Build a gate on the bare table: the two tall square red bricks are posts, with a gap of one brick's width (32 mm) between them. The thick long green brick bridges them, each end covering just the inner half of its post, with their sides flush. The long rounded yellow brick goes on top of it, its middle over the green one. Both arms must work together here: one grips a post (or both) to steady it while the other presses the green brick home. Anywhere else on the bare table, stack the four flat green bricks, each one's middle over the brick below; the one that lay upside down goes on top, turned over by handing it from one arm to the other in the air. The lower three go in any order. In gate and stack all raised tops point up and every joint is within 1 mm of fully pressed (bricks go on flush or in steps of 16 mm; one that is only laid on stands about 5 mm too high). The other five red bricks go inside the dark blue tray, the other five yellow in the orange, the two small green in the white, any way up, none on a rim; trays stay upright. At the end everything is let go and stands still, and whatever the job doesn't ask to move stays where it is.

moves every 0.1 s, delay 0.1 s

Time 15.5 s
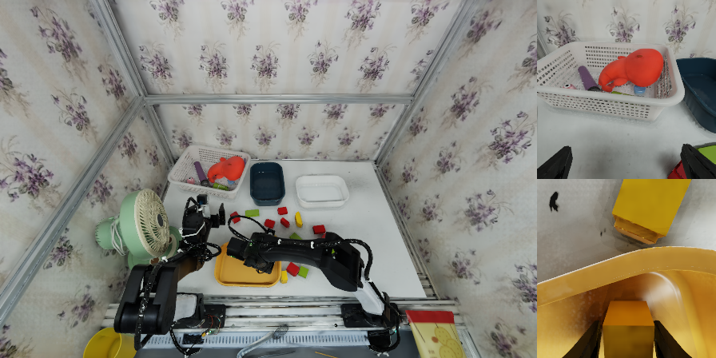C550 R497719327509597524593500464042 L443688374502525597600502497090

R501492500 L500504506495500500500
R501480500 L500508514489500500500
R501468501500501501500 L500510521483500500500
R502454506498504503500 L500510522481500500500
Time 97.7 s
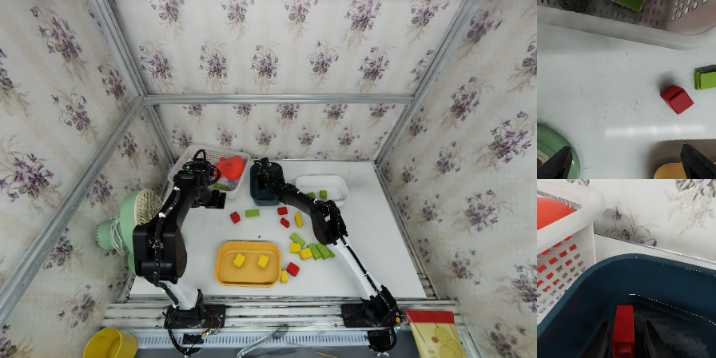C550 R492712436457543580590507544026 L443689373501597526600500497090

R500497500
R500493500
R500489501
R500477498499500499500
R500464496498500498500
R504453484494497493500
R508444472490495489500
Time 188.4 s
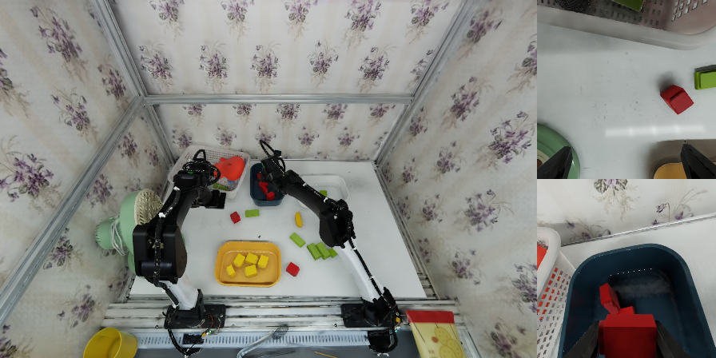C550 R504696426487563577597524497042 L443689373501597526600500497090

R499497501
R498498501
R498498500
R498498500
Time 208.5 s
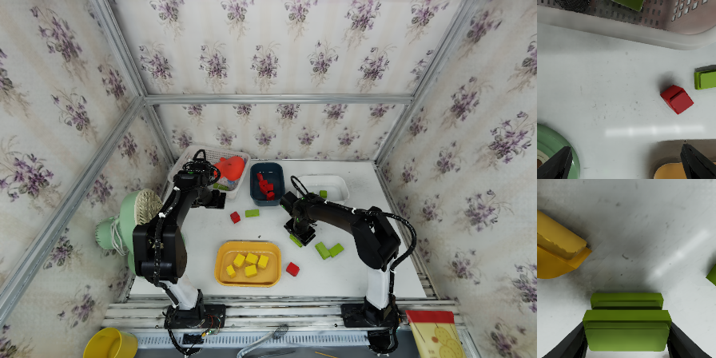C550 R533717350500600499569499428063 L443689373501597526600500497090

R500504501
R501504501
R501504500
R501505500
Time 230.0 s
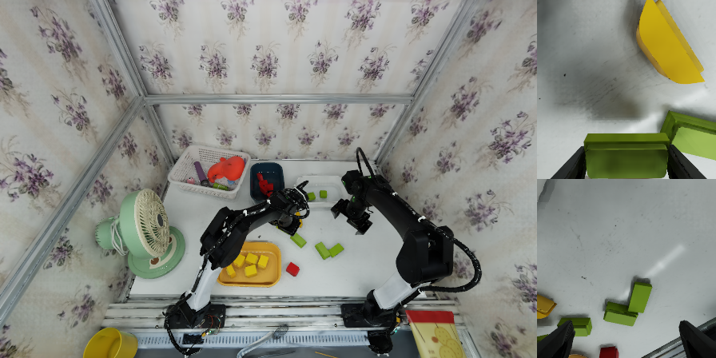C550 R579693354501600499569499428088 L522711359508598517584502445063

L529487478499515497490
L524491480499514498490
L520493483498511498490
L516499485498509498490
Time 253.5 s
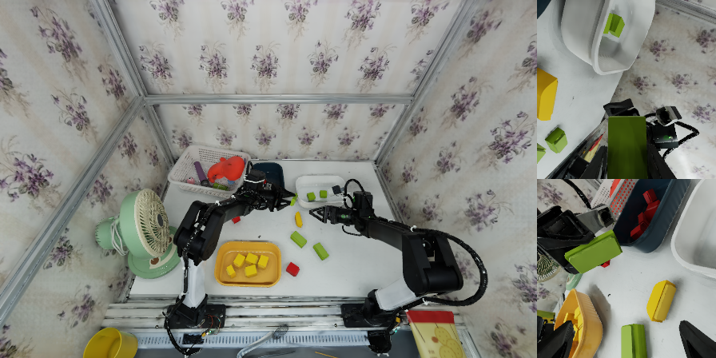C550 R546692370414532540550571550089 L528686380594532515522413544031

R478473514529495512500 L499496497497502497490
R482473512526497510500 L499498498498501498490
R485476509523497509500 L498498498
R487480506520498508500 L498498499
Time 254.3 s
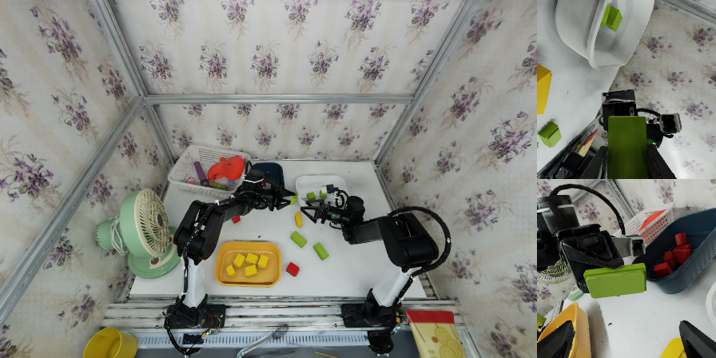C550 R538688374410508542538557572089 L528684380595529513520414546031

R492489503512500504500 L500501498
R495490503509500503500 L500502498
R498490503507501502500
R499492503506501502500
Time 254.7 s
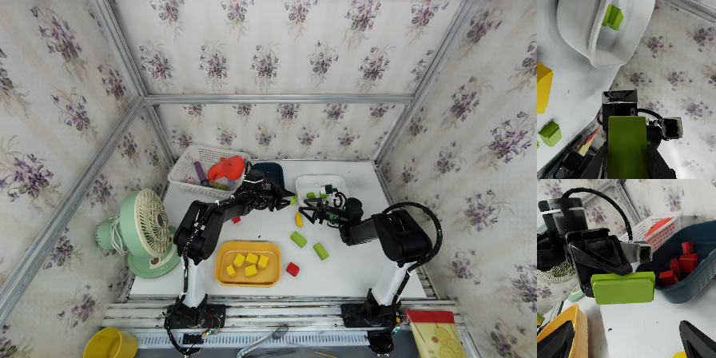C550 R536686374409503541536554576089 L528685379595529513520414547031

R499493503505501501500
R499494503504501501500
R499496502503501501500
R499498502
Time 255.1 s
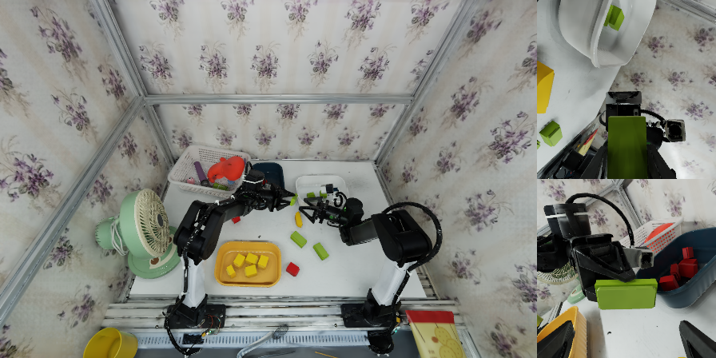C550 R536685375409501542536551578089 L528685379595529513520414547031

R499499502
hold
hold
hold
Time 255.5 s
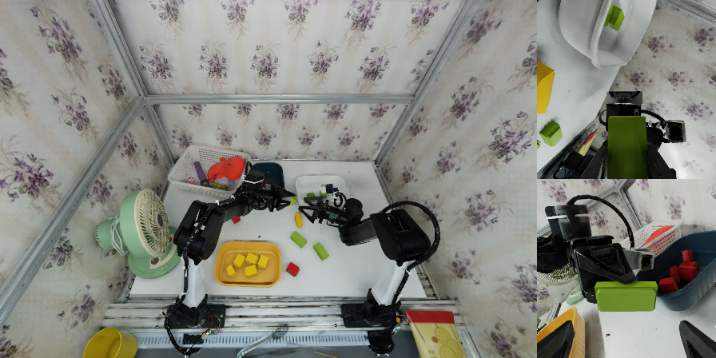C550 R536685375409500542537551578089 L528685379595530513520414547031

R493499504
R488499506
R485499507500499501500
R489501506
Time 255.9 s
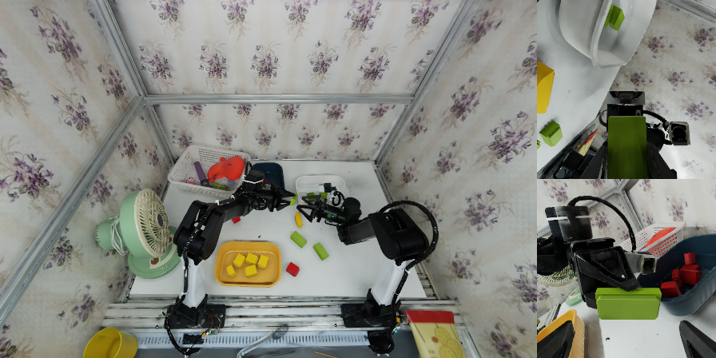C550 R532684376409499541535549579089 L528685379595530513520414547031

R492502506
R493501505
R492500505
R492501505
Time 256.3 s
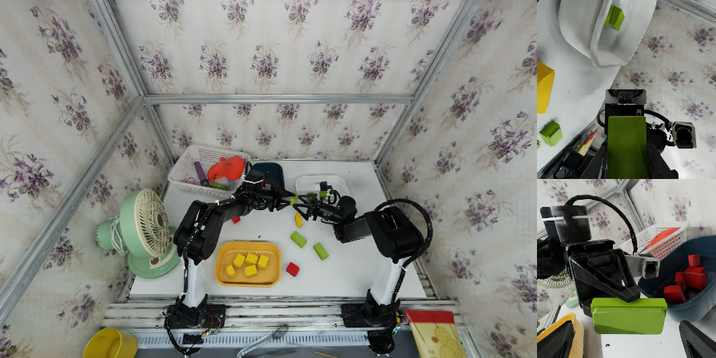C550 R530684377409499541535550579089 L528685379595530513520414547031

R493501505
R494502504
R497503503
R499504502
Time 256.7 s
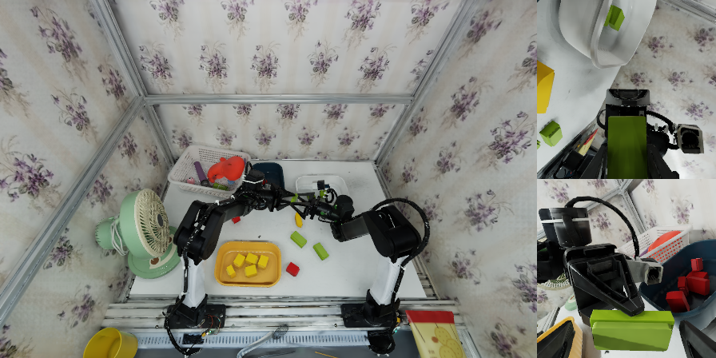C550 R527683378409498541535549580089 L528685379595530513520414547031

R500505502
R500505502
R500505502
R500504501
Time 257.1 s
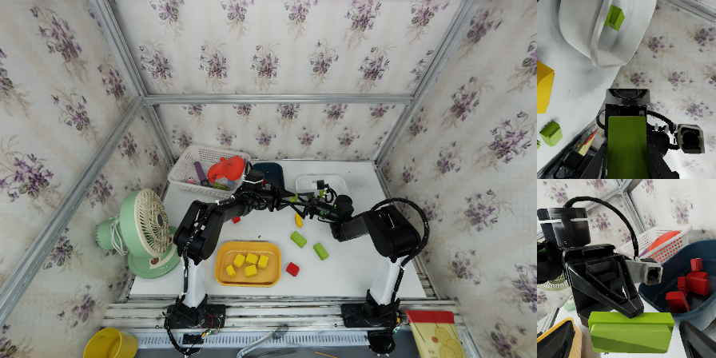C550 R527684379409498541535550579089 L528685379595530513520414547031

R500503500
hold
hold
hold
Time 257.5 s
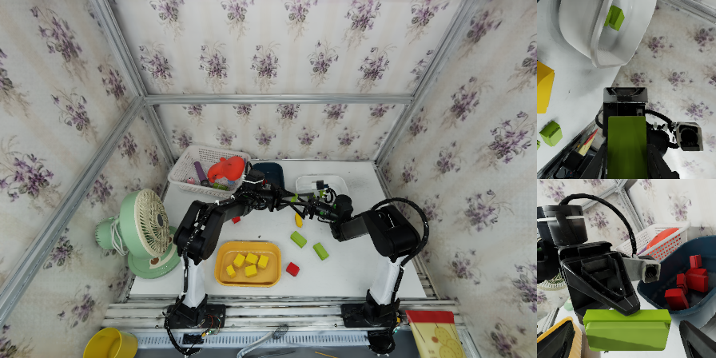C550 R527685379409499541536551579089 L528685379595530513520414547031

hold
R500500500501500500460
R500500500501500500460
R500500500501500500460
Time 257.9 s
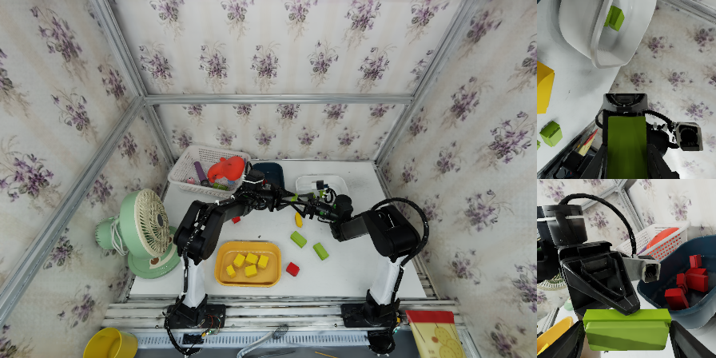C550 R527685379409500542536551578062 L527685379595530513520414547031

R500499500501500500460
R500499500501500500460
R500499500501500500460
hold
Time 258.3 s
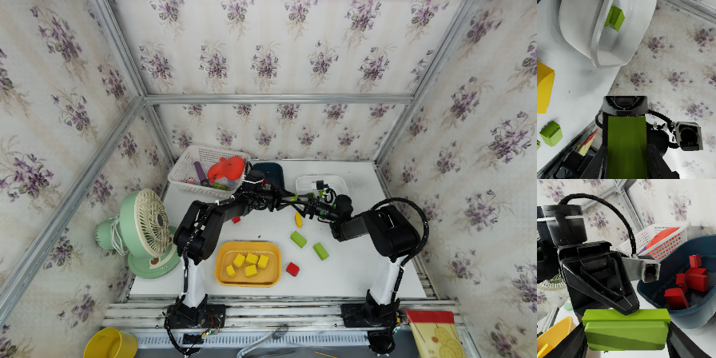C550 R527685379409499542536551579062 L527685379595530513520414547031

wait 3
L500499501500500500522
L500499500500500500522
L500499500500500500520
hold
hold
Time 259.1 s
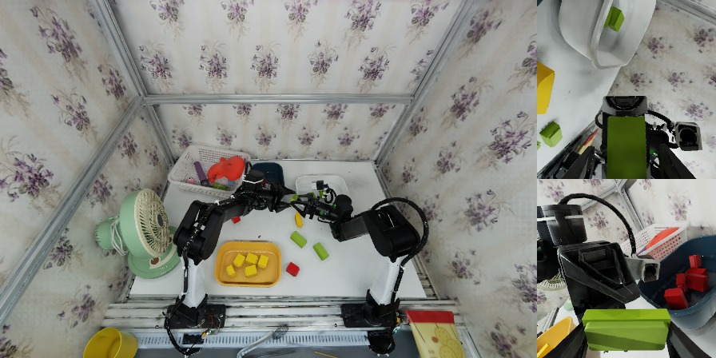C550 R527685379409499542536550579062 L527685379595530514520414546052

hold
R503500498 L497499500
R505500497 L493498499
R509502493494500497490 L483495498
R512505488488500495490 L472494497499500501500
R511508484481500492490 L466499501498496508500
R510507484477501490490 L466505503497492515500
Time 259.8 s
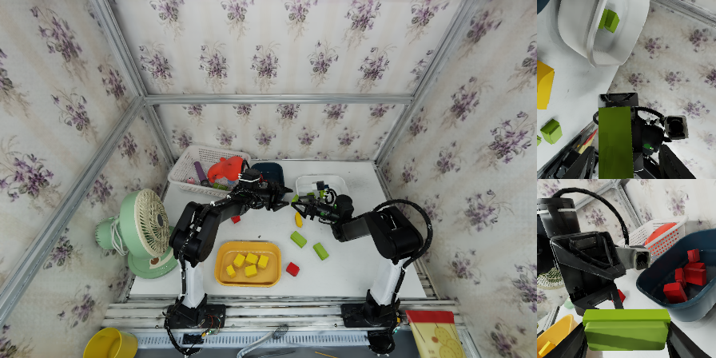C550 R529685377410505542538554575062 L521681380594530517520413545052

R506513483473502488490 L473514502496491521500
R505520483470503487490 L478518505496489525500
R505522485469505487490 L477520505496489528500
R504521485469506486490 L475521501496490530500
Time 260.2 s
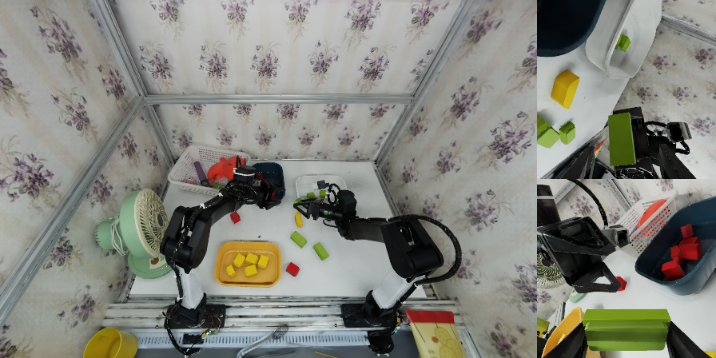C550 R531687374412523542546566560062 L515683382584547525531418548052

R504519483469507486490 L472520495496491532500
R505516482470508486490 L470519490496493532500
R507516481470509486490 L468516486495495533500
R508515481470511486490 L464514483495497533500
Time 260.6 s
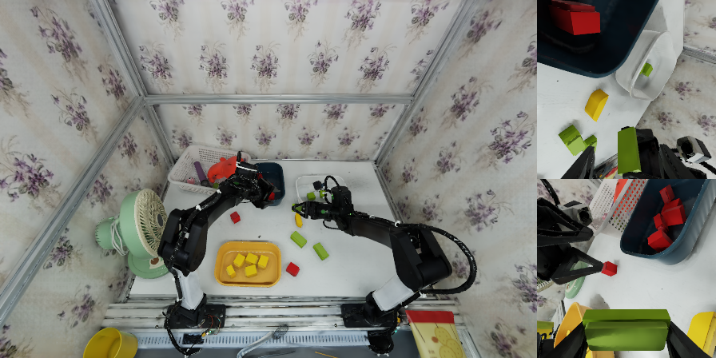C550 R530691371419545538558572539062 L508685381566569531549430552052

R508515480471512486490 L461511480495498533500
R508513480472513486490 L459509476494500534500
R509511479473515486490 L457505473494501534500
R510510480473516486490 L455501472494502534500
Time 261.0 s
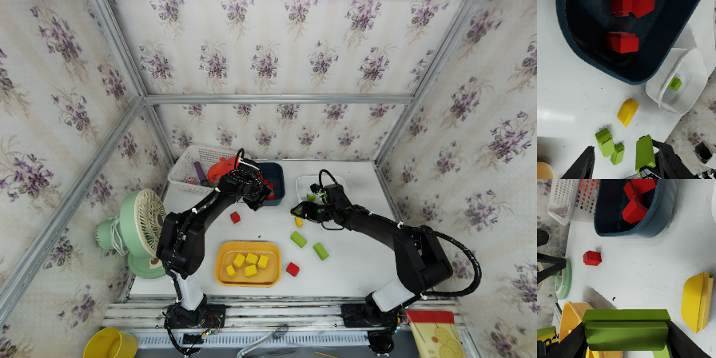C550 R530695368430564532570570515062 L499685377544585530566447554052

R510510480474517486490 L456500471493503532500
R511511480475518485490 L458498472493503529500
R511514480475519484490 L466499476494503523500
R512517479474520483490 L473500480494503519500
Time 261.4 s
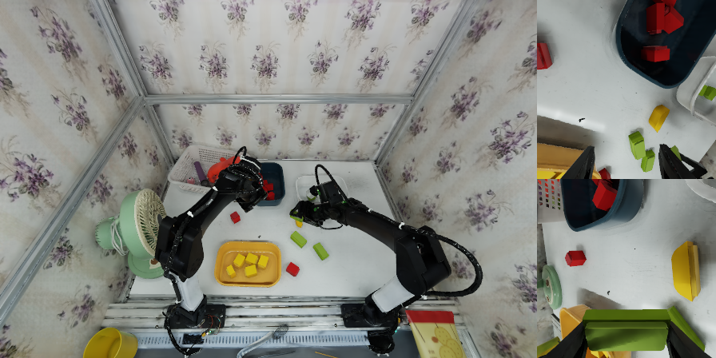C550 R530695364443577528579561492062 L489683372523594527578466553052

R513518479475521482490 L481501485495502513500
R514517478476521482490 L488501490496501509500
R515516478478522481490 L491503492496501507500
R515515478478523481490 L493503494497501505500
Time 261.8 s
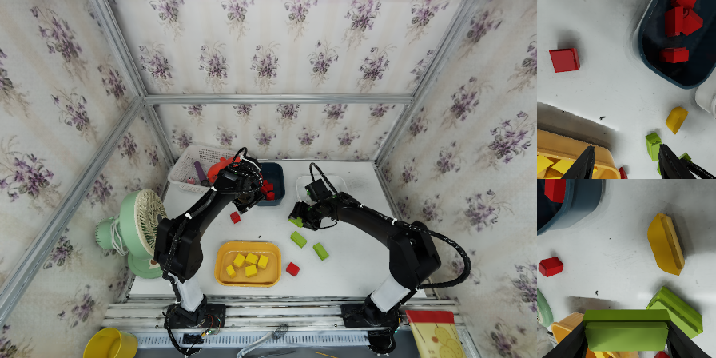C550 R530699361459589520583545468062 L486683369516596525581473552052

R516515477480523480490 L495502495497500504500
R516514477481524479490 L495502495497500504500
R517513476482524478490 L496502496498500504500
R518512477483525478490 L497503497498500503500
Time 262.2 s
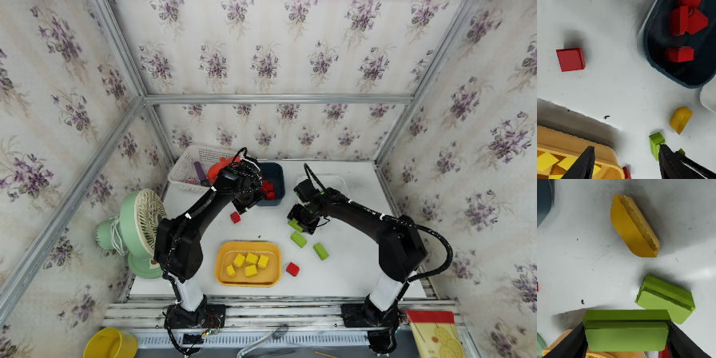C550 R530702357477597512581526448063 L485682368513596524581475552052

R519513479486521481490 L498504498
R520513481488518483490 L499503500
R519512483491514486490 L500503501
R516510486492511488490 L501503502
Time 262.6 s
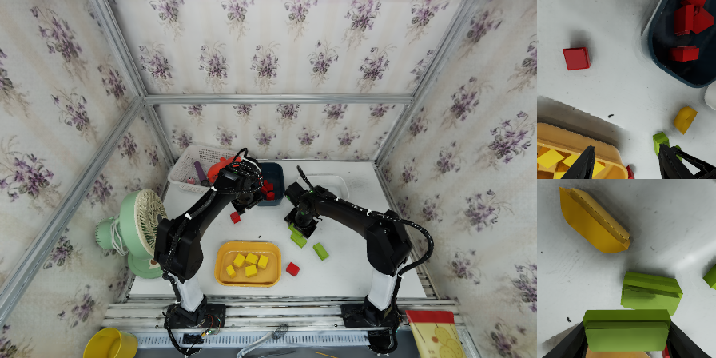C550 R532706354491600505574510434063 L484682368512596524582477553052

R514507487494509490490 L501504501
R512507489495507492490 L501504501
R512507489495505493490 L501503501
R512506490496504494490
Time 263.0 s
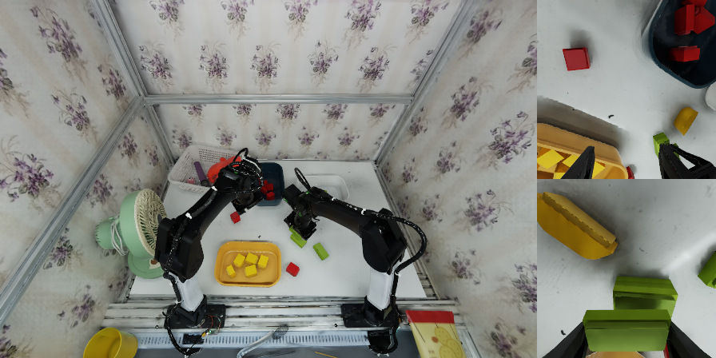C550 R532708353495600504571506430062 L484683368512597523582478553052

R512505490496503494490
R512505490496503494490
R512505489495503494490
R512505489495502494490
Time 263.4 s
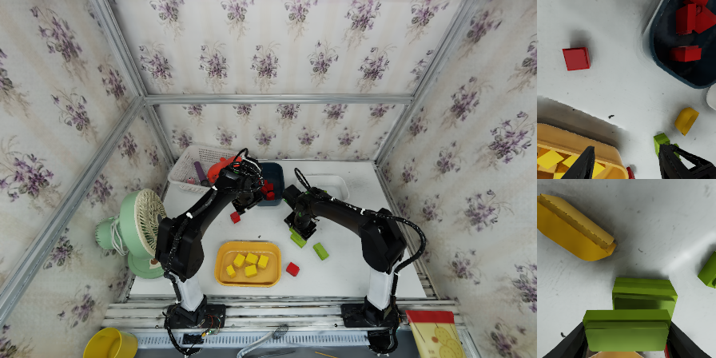C550 R532708353495600504570506429062 L484683368512597523582478553052

R512504489495502494490
R511503490496502495490
R509503491497501496490
R506502494497501497490
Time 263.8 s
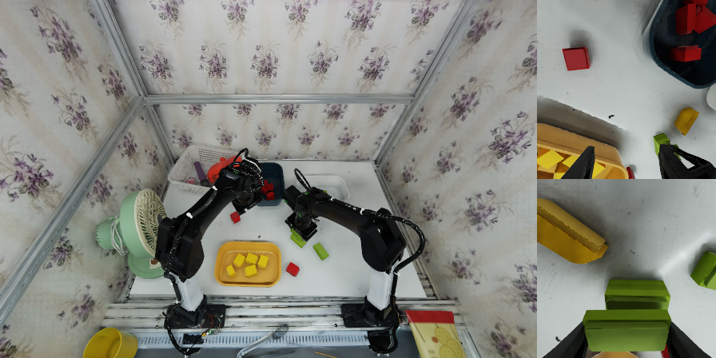C550 R534709352499600501569502428062 L484683368512597523582478553052

R503501496
hold
hold
R498499502
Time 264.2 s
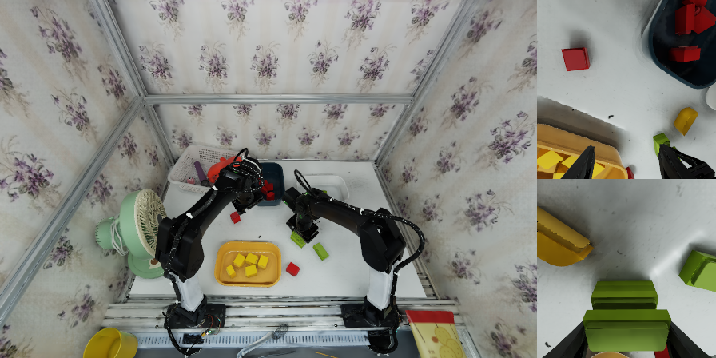C550 R535710350501600499569499428062 L484683368512597523582478553052

R498499502
R498499502
R498498502
R498498502
R498498502
R499499501
hold
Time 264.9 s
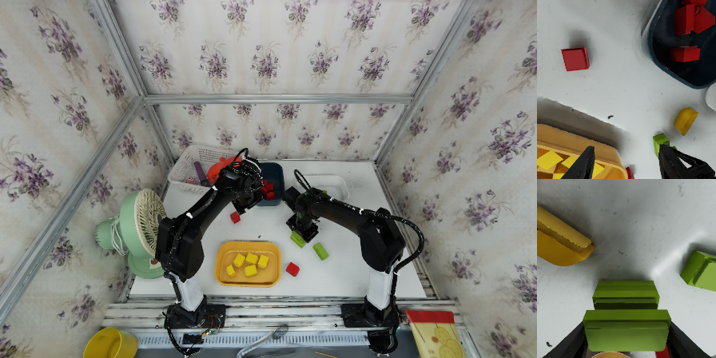C550 R535710351501600499569499428062 L484683368512597523582478553052

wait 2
R499502499
R498504498
R498504498
R499505498
R500506499
R501506498
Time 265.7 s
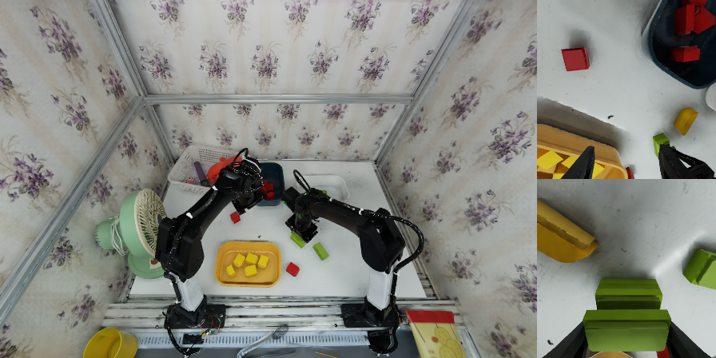C550 R534710351500600500569500428062 L484683368512597523582478553052

R501506498
R502505498
R502505497
R502505497
R502505497
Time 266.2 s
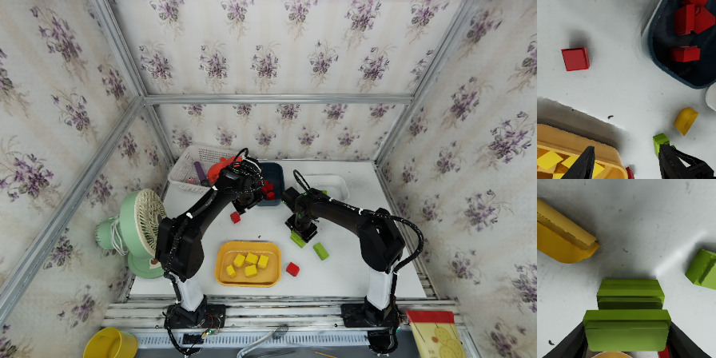C550 R534710351500600500569500428062 L484683368512597523582478553052

R501503498
hold
hold
hold
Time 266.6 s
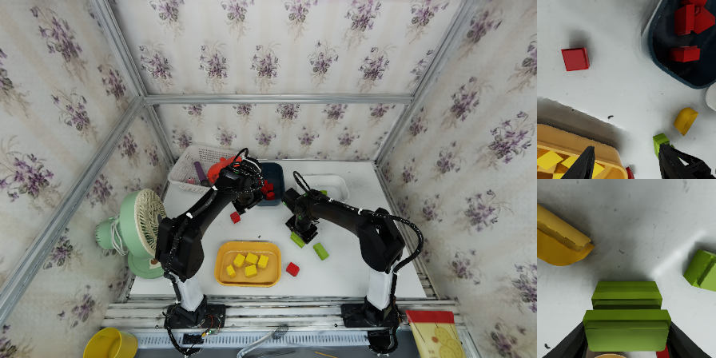C550 R534711350500600500569499428062 L484683368512597523582478553052

R500502500
R500503500
R500504500
R500504500
R500503500
R500502500
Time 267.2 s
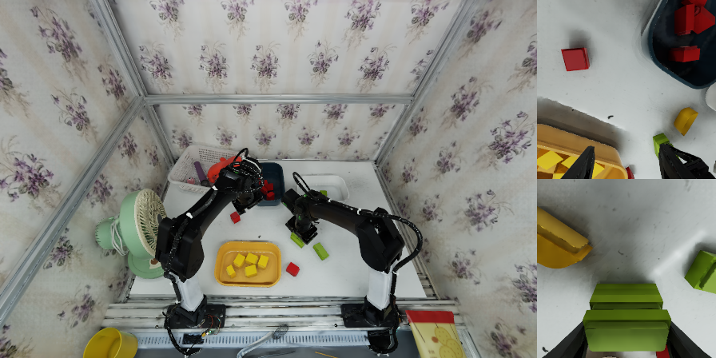C550 R535712350501600499569499428062 L484683368512597523582478553052

R500502500
hold
R500501500
R499501501
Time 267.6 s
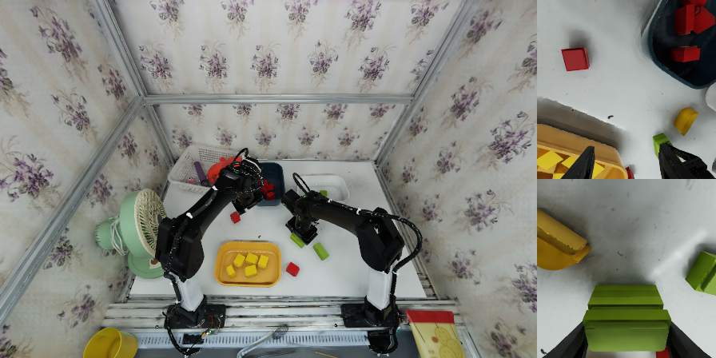C550 R535713350500600499569499428062 L484683368512597523582478553052

R500502500
hold
R500502500
hold
hold
hold
R500502499
R501502499
R501502499
R501502499
hold
R501502499
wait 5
R502503498
R503505497498500499490
R504510495497500497490
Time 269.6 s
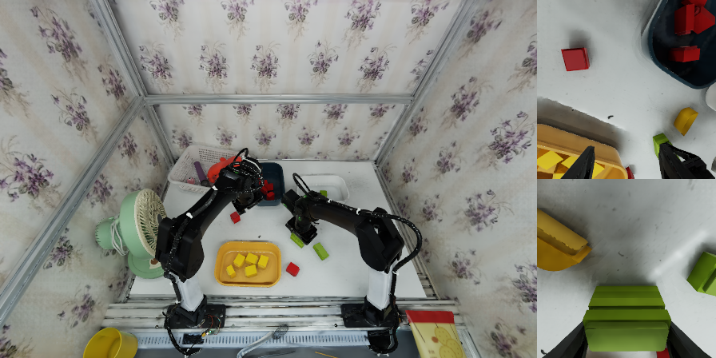C550 R534713350500600500569500428062 L484683368512597523582478553052

R506515493496500496490
R506517493495500496490
R507518492495500496490
R506517493495500496490
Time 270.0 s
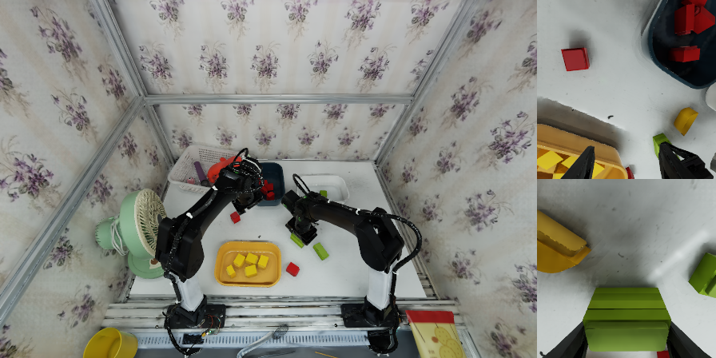C550 R534714350500600500569500428062 L484683368512597523582478553052

R506517492495500496490
R506516492495500496490
R506516492495500496490
R507516492495500496490
R506516492495500496490
R506516492495499496490
R507517492495499496490
R507516492495500496490
R507516492495500496490
R504510495497500497490
R502505498499500499490
R501503499
R501501499500500500490
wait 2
R501501499
R501501499
R501501499
R501501499
R501501499
R501501499
R501501499
R501501499
R501501499
R501501499
R501501499
R501501499499500499528
R501501499499500499528
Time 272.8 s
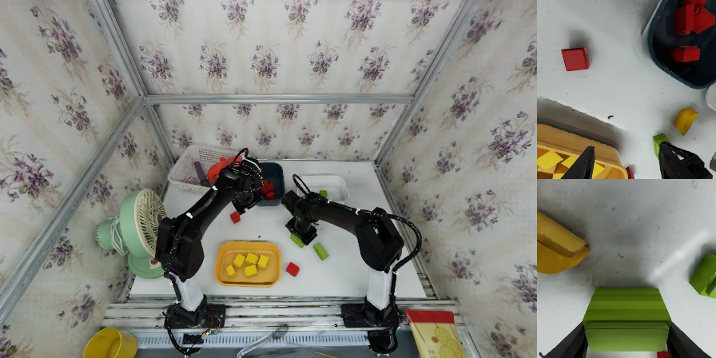C550 R534714350500600500569500428065 L484683368512597523582478553052

R501501499499499499524
R499497501
R499494502
R498494502
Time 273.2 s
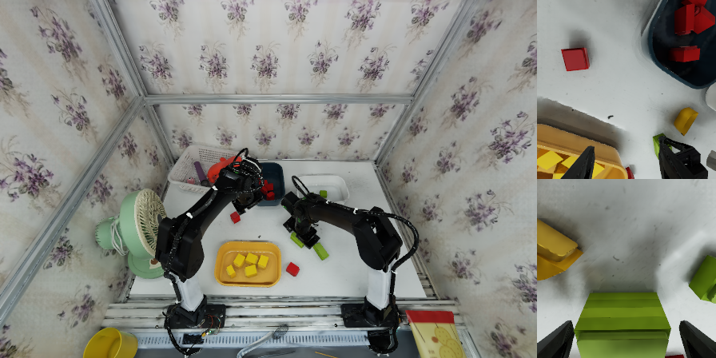C550 R535716350501600498569498428089 L484683368512597523582478553052

R498491502 L494500499
R498488502 L489500498
R496478504502499502500 L475499495501500502500
R494469505503497502500 L464495493502500502500
R495471505503497502500 L468490496504500501500
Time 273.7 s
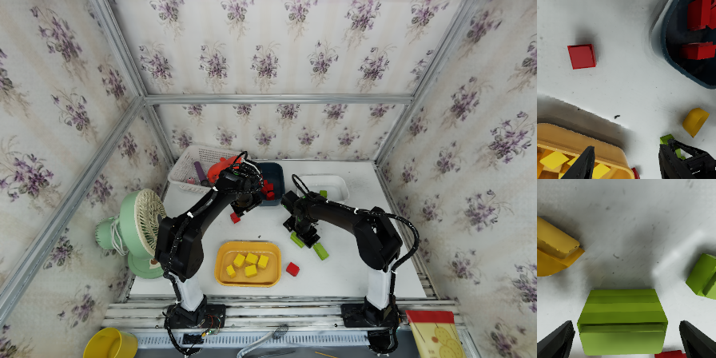C550 R534713350502600498569498428089 L480687365509598519582482554052

R491470506505493502500 L466485496506500501500
R488471507506490502500 L464487495506501502500
R484468510508487503500 L456490493505501503500
R487472510508489503500 L463490496505501503500
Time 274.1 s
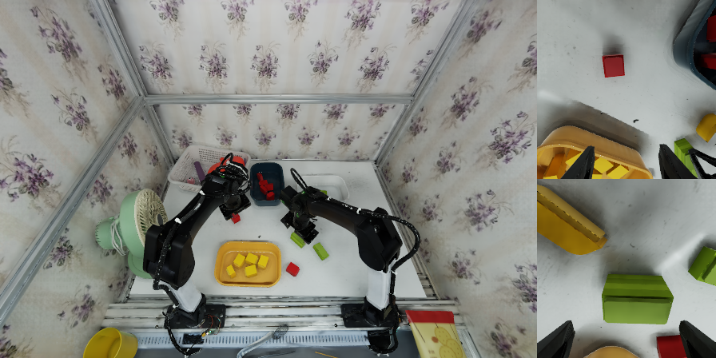C550 R530706352499600502574502433089 L468686363507598520582483555052

R487480511508488502495 L464489496505502503500
R486485512508486501495 L462491495505502504500
R481485514510484502500 L454492493505501504500
R484489513509487501500 L463491495505502504500
